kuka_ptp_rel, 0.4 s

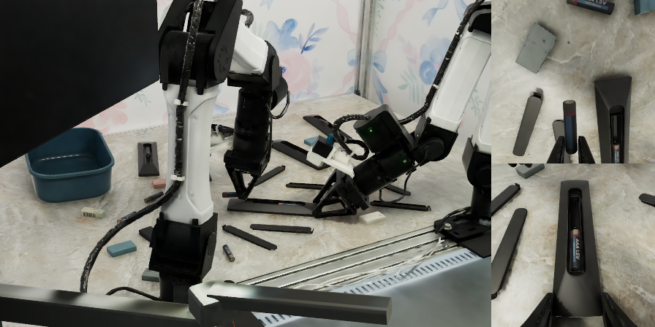R joints 54 82 9 35 -1 0, 179 -59 14, 45 64 -62, 82 -58 0, 43. L joints -49 97 67 -57 -7 -95, 214 86 64, 10 4 -99, 72 -70 4, 9. Camera -829 658 639, 80 -44 -40, -48 -88 1

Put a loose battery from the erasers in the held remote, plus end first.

R: GRIP(32.6)
L: PTP_REL {A1 -1.33, A2 8.01, A3 9.18, A4 -0.66, A5 2.77, A6 -5.43}
L: GRIP(0.0)
